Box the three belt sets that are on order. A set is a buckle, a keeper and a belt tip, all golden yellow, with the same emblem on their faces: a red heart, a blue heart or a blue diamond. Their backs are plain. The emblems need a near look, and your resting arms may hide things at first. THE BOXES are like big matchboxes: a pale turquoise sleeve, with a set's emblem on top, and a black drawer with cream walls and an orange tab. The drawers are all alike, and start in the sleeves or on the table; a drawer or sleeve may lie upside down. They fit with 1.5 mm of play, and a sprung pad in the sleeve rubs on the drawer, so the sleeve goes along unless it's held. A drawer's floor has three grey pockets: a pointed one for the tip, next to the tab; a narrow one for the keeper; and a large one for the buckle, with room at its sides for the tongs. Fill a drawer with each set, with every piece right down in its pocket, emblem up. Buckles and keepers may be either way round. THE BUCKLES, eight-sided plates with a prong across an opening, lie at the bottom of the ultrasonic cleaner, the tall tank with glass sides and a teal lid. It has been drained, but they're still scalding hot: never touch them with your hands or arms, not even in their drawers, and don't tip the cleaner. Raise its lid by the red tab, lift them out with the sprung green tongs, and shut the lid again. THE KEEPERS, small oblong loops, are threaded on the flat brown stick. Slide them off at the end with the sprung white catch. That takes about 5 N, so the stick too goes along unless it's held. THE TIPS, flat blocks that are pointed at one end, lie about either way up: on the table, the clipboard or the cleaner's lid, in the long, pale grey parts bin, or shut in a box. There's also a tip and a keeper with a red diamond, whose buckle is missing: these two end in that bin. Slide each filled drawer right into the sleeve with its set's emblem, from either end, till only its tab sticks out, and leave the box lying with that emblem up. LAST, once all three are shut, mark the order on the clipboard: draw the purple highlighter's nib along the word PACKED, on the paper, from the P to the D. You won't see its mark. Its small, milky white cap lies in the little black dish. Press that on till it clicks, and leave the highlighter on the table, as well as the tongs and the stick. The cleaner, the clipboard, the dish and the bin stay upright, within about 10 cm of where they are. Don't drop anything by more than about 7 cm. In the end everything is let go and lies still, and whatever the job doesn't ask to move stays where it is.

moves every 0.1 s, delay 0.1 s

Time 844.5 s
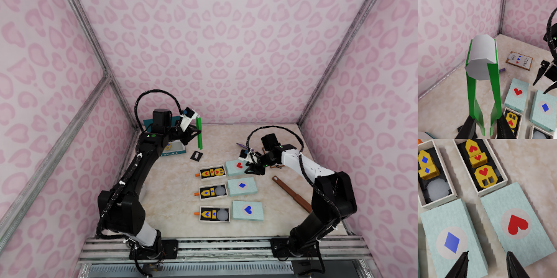C551 R551698361445583513525501597041 L490647382574539555560498420023

L455479513504478499495
L460481511504481499500
L457484513504479500495
L456486515504478500495
L460487513504480500500
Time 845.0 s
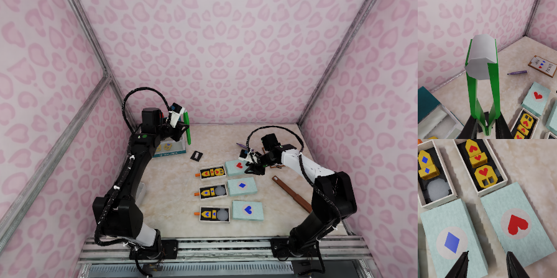C551 R551698361445583513525501597041 L476644388559540570577498436019

L456485514505479500504
L454484515505478500500
L458483513506480500500
L455484514506479500490
L453484515506478500490
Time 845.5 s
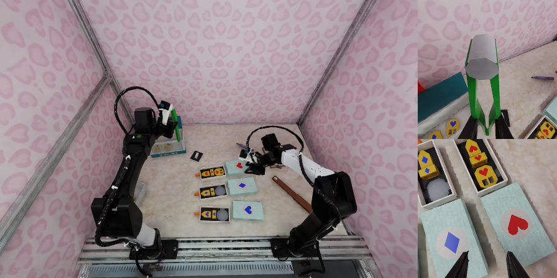C551 R551698361445583513525501597041 L462645393541542581590499455019

L458485514505480500490
L455486515505479500490
L453486518505477500490
L456486518505479500490
L453483520505478501490
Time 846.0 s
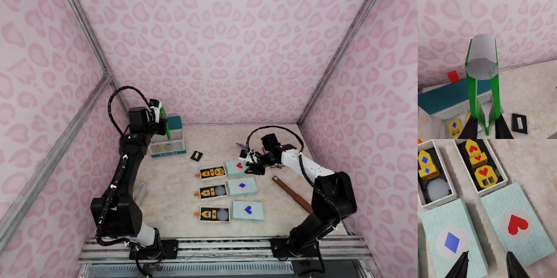C551 R551698361445583513525501597041 L448646397521542588597499477019

L450477520506477501490
L455474517507479501490
L452479516507478501490
L451485516506477501490
L456486515506480501490
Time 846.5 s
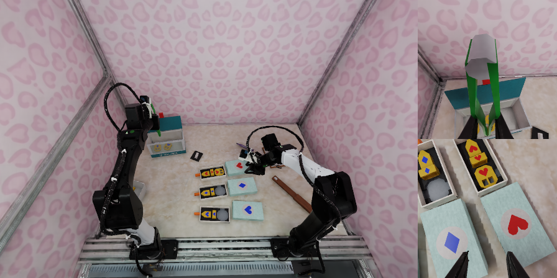C551 R551698361445583513525501597041 L435646403501543590600500499019

L465498512506484501490
L475509507507489501490
L482505505507492501490
L486515503506494501490
L487514504508495501490
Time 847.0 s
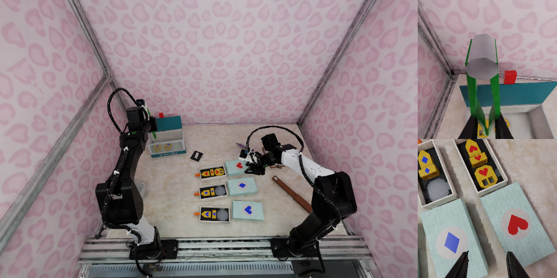C551 R551698361445583513525501597041 L427654406489544589599500512019

L488513503507496501490
L488515503507496502490
L488510505509496502490
L488514505508496502490
L489507505507496502490
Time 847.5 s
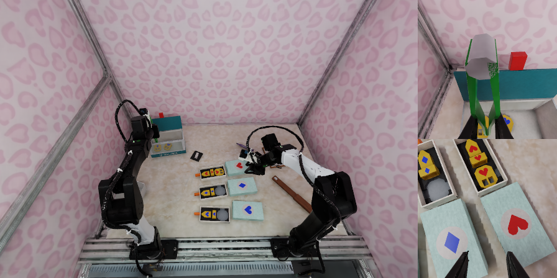C551 R551698361445583513525501597041 L427667406488544589599500513019

L488503506507496502514
L489501505507497502505
L489503504507497501500
L489502504505497501494
L490500504505497501510
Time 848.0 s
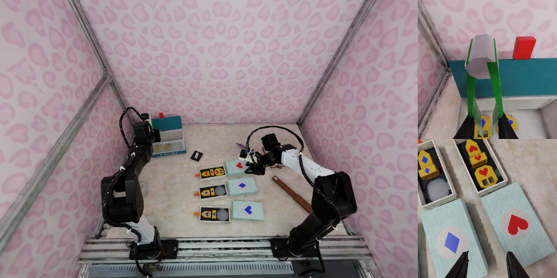C551 R551698361445583513525501597041 L427673406488542590599501513025

L490498504505497501511
L490500503505497501506
L490503503504497501500
L490503502504497501500
L490502502504497501500
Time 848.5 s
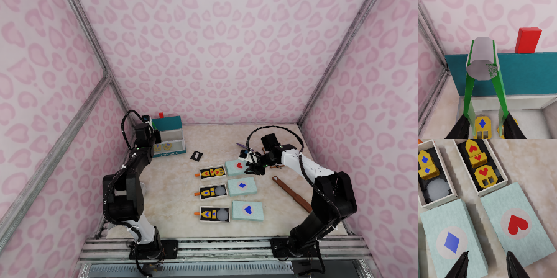C551 R551698361445583513525501597041 L427676406488541590599500513036

L490498502504497501500
L490495503504497501500
L490493503504497501500
L490494502504497501500
L490494502504497501500
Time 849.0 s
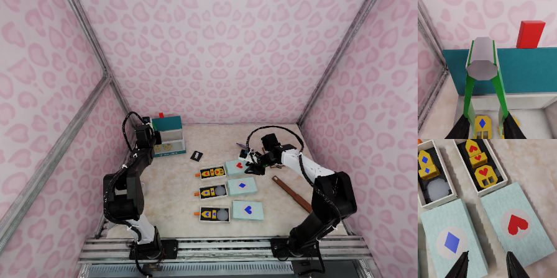C551 R551698361445583513525501597041 L427678407488541590599500513036

L490495502503497501500
L491495501503497501500
L494497501
L497498500
hold
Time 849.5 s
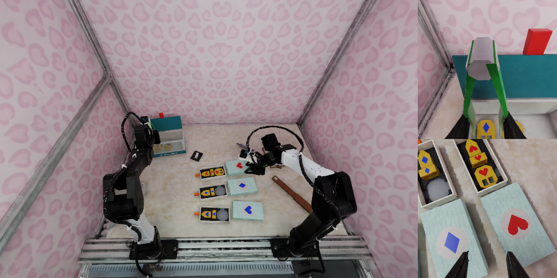C551 R551698361445583513525501597041 L424676407485538591599501516036

hold
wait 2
L499504500
L498507500
L499507500
L500504500
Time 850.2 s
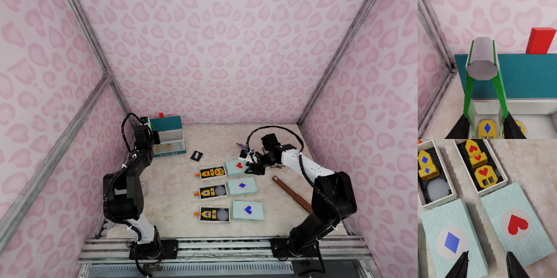C551 R551698361445583513525501597041 L424678407484538591599501517036

hold
L501500501
L501502501
L501504501
L501506501
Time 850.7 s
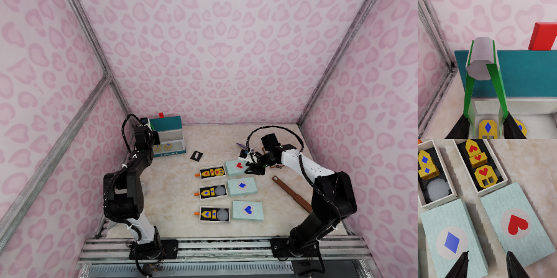C551 R551698361445583513525501597041 L423679407484538591599501517036

L501506501
L501506500
L501504501
L501501501
hold
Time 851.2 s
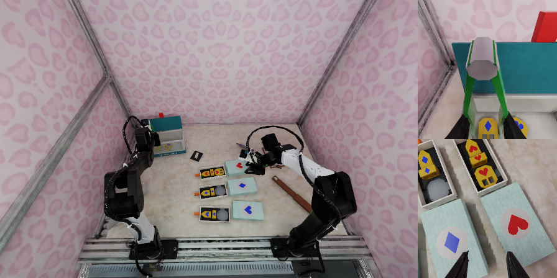C551 R551698361445583513525501597041 L423681407484538591599501517036

hold
hold
hold
L501499500500500500487
L501500500500500500487
L501493500500500500492
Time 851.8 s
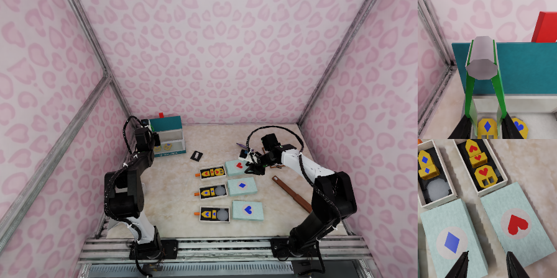C551 R551698361445583513525501597041 L423681407484538591599501517032

L501488500500500500492
L508476501500500500492
L515465502
L520453502501501500490
L522444501
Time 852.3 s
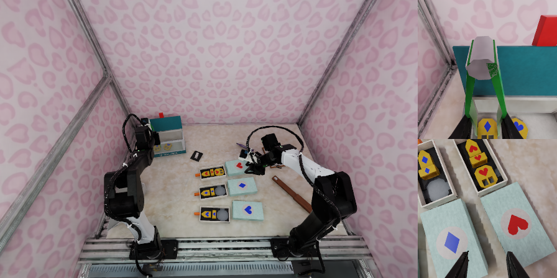C551 R551698361445583513525501597041 L424679408484540590598501517032

L518432498
L510424495
L506420492
L506421489
L518443478498506500490
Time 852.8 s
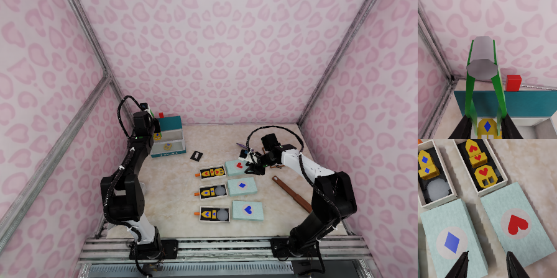C551 R551698361445583513525501597041 L428656411484536592599501516032

L530462469498513500490
L533482468497514500490
L540491468497518500490
L544499468497521501490
L541502470498520501490
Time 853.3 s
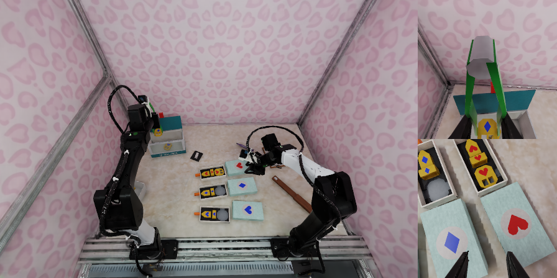C551 R551698361445583513525501597041 L435644404494536593600500506032

L543498468499521501490
L545492467501522501490
L542490469501521501490
L544490467501522501490
L545492466501523501490
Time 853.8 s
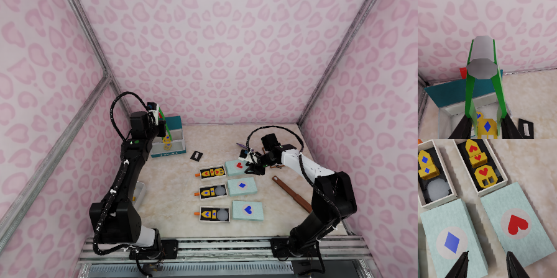C551 R551698361445583513525501597041 L448646395514538591599500484032

L542495468500521501490
L543495466500522501490
L544494464500523501490
L540496466500521501490
L542495464500522501490
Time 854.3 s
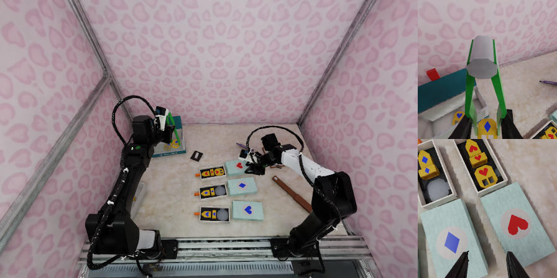C551 R551698361445583513525501597041 L461645386535537586593500463032

L543497463500523501490
L540498465500521501490
L541498463500522501490
L541498461500523501490
L538498463500521501490
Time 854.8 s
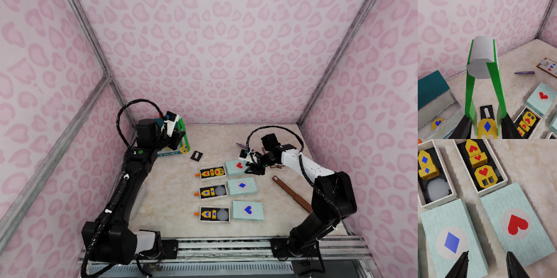C551 R551698361445583513525501597041 L474644377553537577582501443032

L539499461499522500490
L540499460499523500490
L536500463499521500490
L537503461499522500490
L538506459499522500490
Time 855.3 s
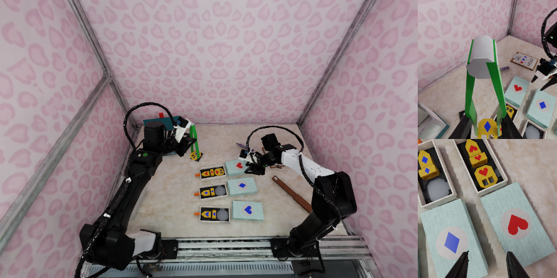C551 R551698361445583513525501597041 L487645368569537563567501426032

L535507461499521500490
L533512462500521500490
L532517463500520500490
L532519464501520500490
L530521467502519499490
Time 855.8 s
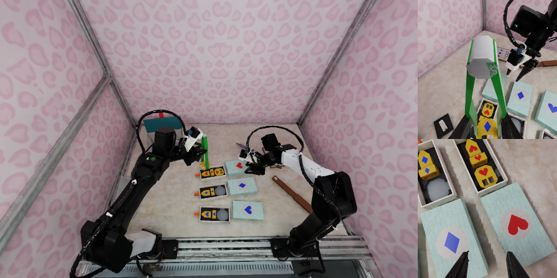C551 R551698361445583513525501597041 L499652358580540545550499413032

L527521471504517498490
L525525474504516498490
L525526475504516498490
L524525478504515497490
L522526481504514497490
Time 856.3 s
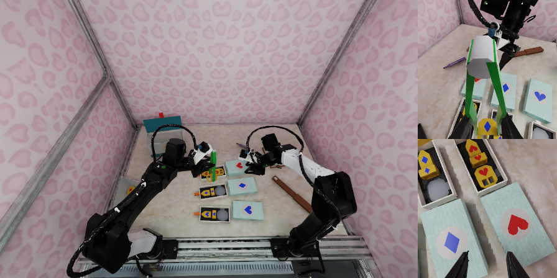C551 R551698361445583513525501597041 L508666349586540532535499406032

L517519485503512497490
L515514486503511497490
L515510486503510497490
L515511484502510498490
L513512485501509498490
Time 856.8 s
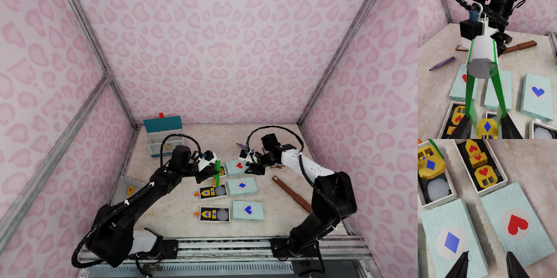C551 R551698361445583513525501597041 L513675346589539525527500404032

L511509487501508498490
L510507487501508498490
L510506487501508498490
L509506487500508499490
L509507486500508499490
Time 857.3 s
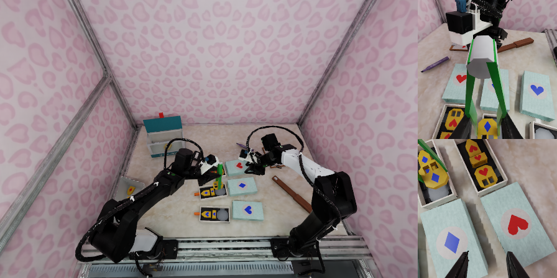C551 R551698361445583513525501597041 L515679345590538522523501403032

L508507486499507499490
L507505486499507499490
L506503488499506499490
L505501489499506499490
L505501489499506499490
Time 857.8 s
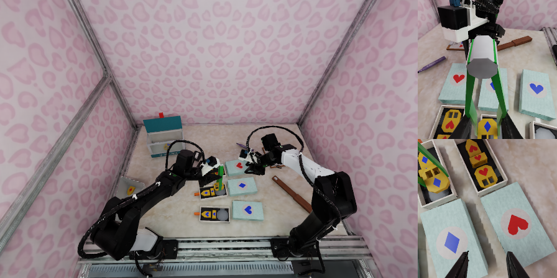C551 R551698361445583513525501597041 L516681345590538521522502402032

L505501488499506499490
L505501488499506499490
L504501490499505499490
L502501493499503500490
L501501496
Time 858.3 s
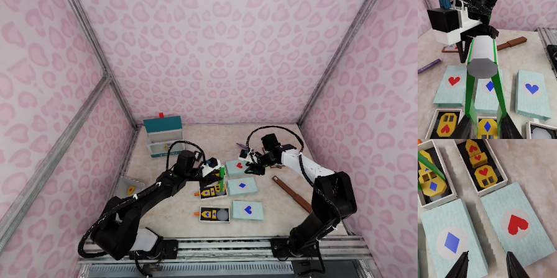C551 R551698361445583513525501597041 L517681342591537516517501401032

L500501498
hold
hold
hold
hold
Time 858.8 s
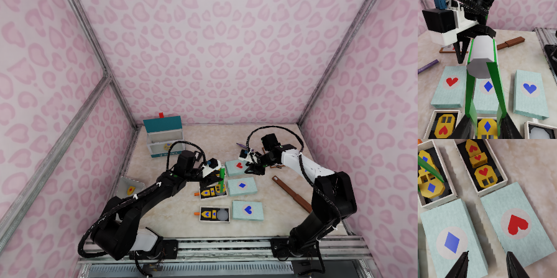C551 R551698361445583513525501597041 L517681342591537516516501401032

hold
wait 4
L500502501
L501505500
L501508500
L501509500
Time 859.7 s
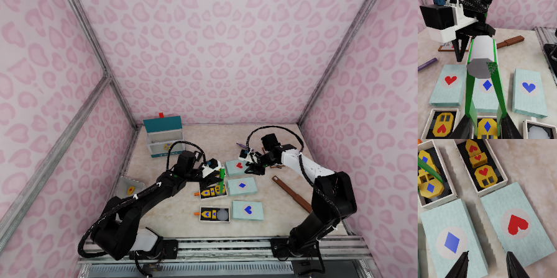C551 R551698361445583513525501597041 L517682341591538515516500401032

L502509501
L502509502
L502510502
L502507502
L502504503
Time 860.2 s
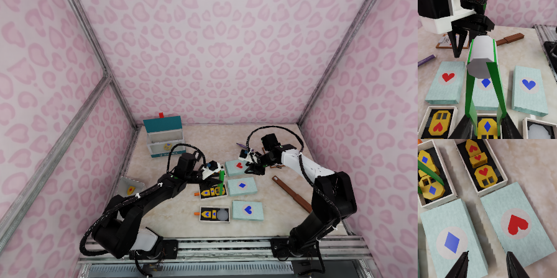C551 R551698361445583513525501597041 L517685341591538515516499401032

L502502503
L501502503
L501502503
L501502502
L501502502
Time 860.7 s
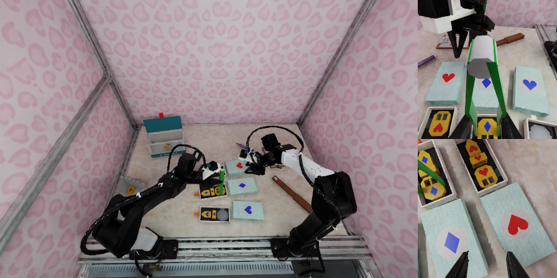C551 R551698361445583513525501597041 L517686341591538515516500401032

L501502501
hold
hold
hold
hold
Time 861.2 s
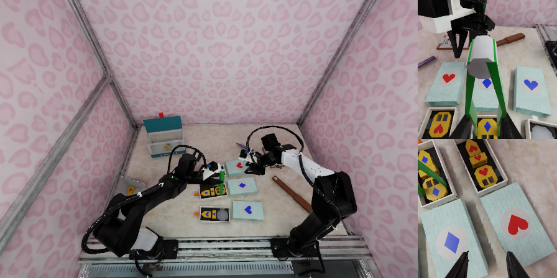C551 R551698361445583513525501597041 L518686341591537515516501401032

hold
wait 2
L499501499
L499502499
L500503499
hold
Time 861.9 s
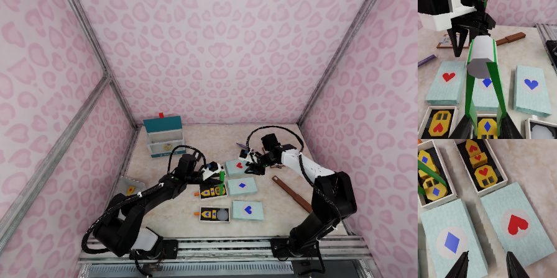C551 R551698361445583513525501597041 L517687341591538516517501401032

L500502500
hold
hold
hold
hold
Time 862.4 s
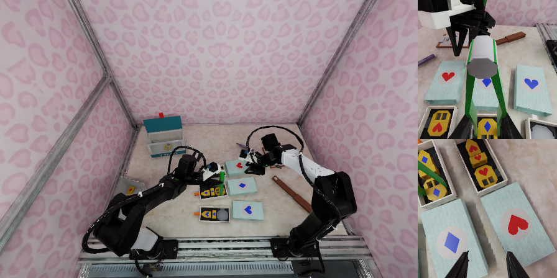C551 R551698361445583513525501597041 L518687341591538516517501401032

hold
L500500501500500500514
hold
L500500500500500500496
L500500500500500500488
L500500500500500500494
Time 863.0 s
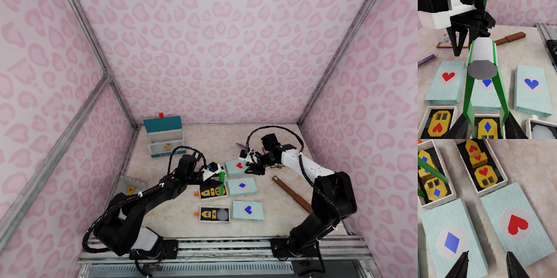C551 R551698361445583513525501597041 L518687341591538516517501401036

hold
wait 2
L500494500
L500489500
L500473500
L499456500
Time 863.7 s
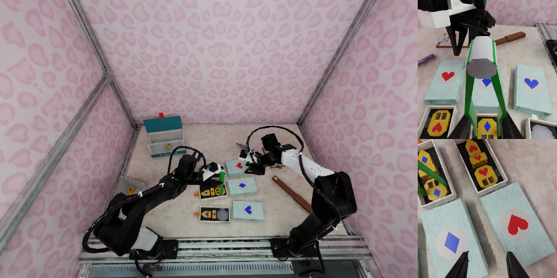C551 R551698361445583513525501597041 L517688341591538515517500401033

L492437507502497499500
L484429512502494499500
L476432515499492500500
L470437517497490501500
L467442517495489501494
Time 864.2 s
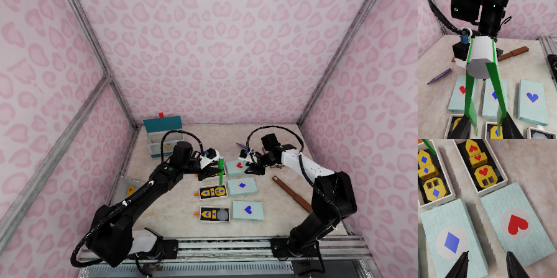C551 R551698361445583513525501597041 L515665347591535522522504403033

L466444515495489501494
L461450520496487501493
L457457524496485501495
L457475526495485501493
L460489526494486501494
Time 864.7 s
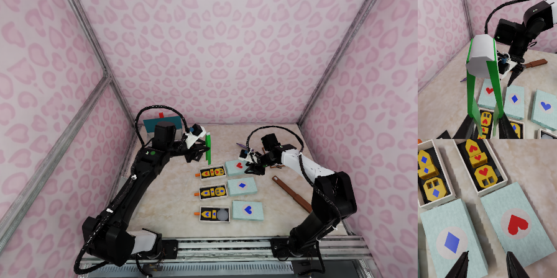C551 R551698361445583513525501597041 L500643358585535539540505408025

L464496525494487500500
L464495526496487500494
L464491527499486500495
L464490528500486500500
L463490529501486500495
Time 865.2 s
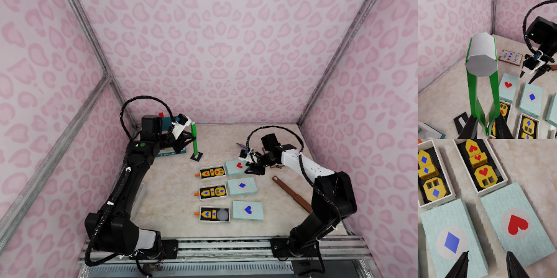C551 R551698361445583513525501597041 L486643370577538551556500417019

L463490531501485500495
L462489532502485500495
L462487533503485500490
L461486533504485500490
L461486534504485500504
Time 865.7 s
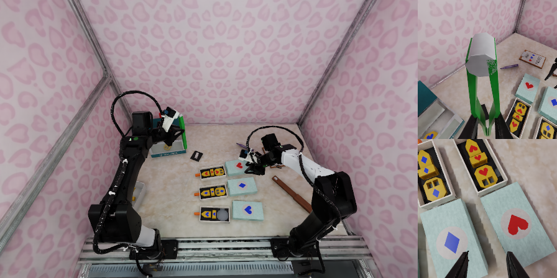C551 R551698361445583513525501597041 L472644381566540563570498428019

L461485533505484500490
L461484534505484500492
L460483534505484501490
L459481534505484501490
L458481534505484501490
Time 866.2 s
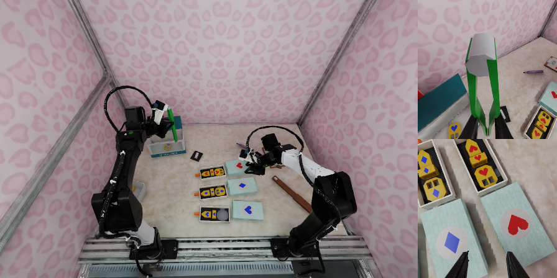C551 R551698361445583513525501597041 L458645394553540574582498442019

L458481533504484501490
L458486533504484501490
L459491532504484501490
L465494525504486501490
L475505517504490501490
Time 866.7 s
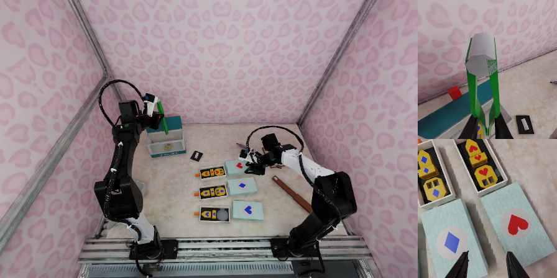C551 R551698361445583513525501597041 L444646406539541582591498458019

L484513510505493501490
L489524506505496501490
L491532504504497501490
L492515503507497501490
L492510504508497502490
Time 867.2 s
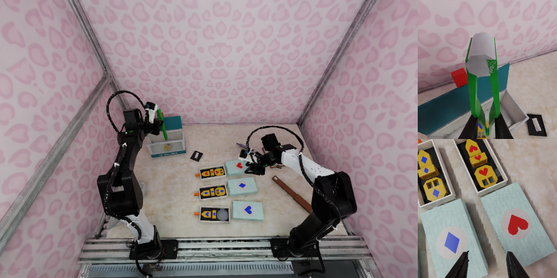C551 R551698361445583513525501597041 L441661409535544583593496463019

L492509505509498502490
L492511504508498502490
L492504504507498502490
L492502505507498502514
L492502505506498501505
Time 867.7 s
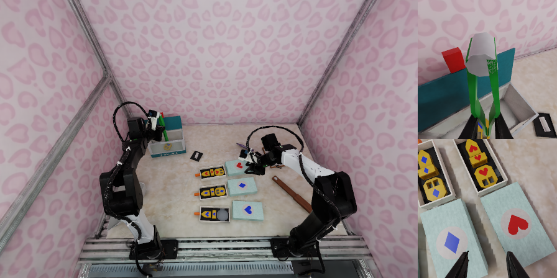C551 R551698361445583513525501597041 L441670409534541584593498463020

L492507504504498501500
L492505504503498501495
L492504504503498501511
L492503503503498501511
L493504503503498501505
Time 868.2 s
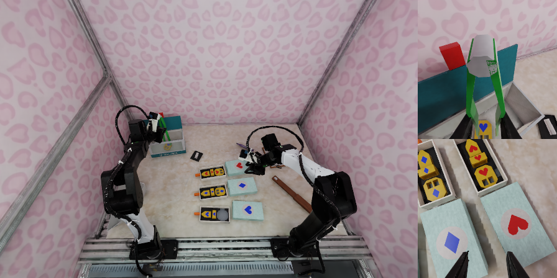C551 R551698361445583513525501597041 L441673409534539585593499463033

L493506503
L493506503
L493505503
L493501502
L493498502
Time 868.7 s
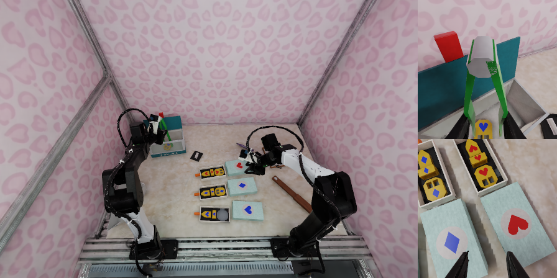C551 R551698361445583513525501597041 L441677409534539586593499463036

L493497502
L493497502
L493497502
L493498501
L495499501
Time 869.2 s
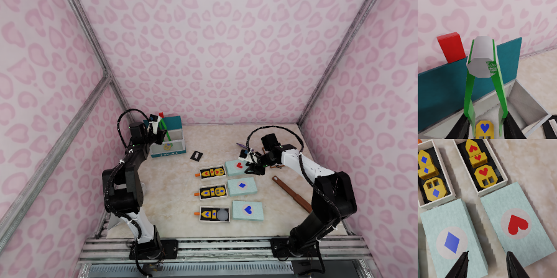C551 R551698361445583513525501597041 L440676410533538586593500464036

L498499501
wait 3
L501504500
L500507500
L501508500
L501506500
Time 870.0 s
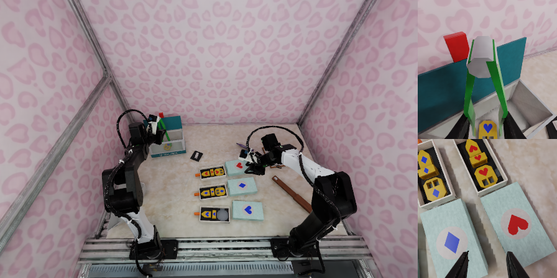C551 R551698361445583513525501597041 L439677410532537587594501465036

L500502500
L500501500
L501503500
L501506500
L500507500
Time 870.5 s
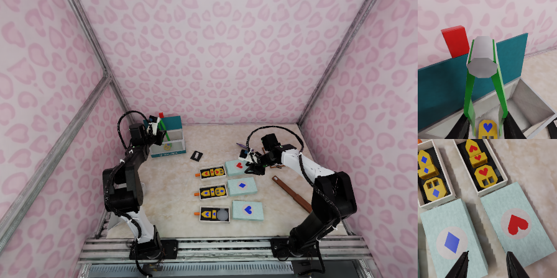C551 R551698361445583513525501597041 L439679410532537587594501465036

L500507500
L500506500
L500504500
hold
hold
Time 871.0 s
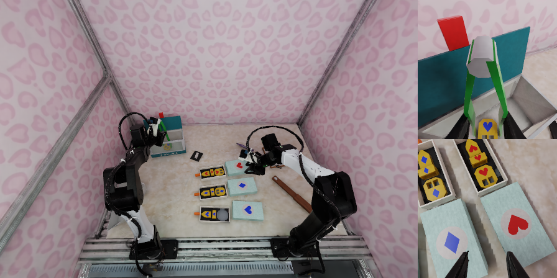C551 R551698361445583513525501597041 L439681410532538587594501465036

hold
hold
hold
R499500485500496500500 L501501499500500499487
R498500470500493500500 L501501499500500499487
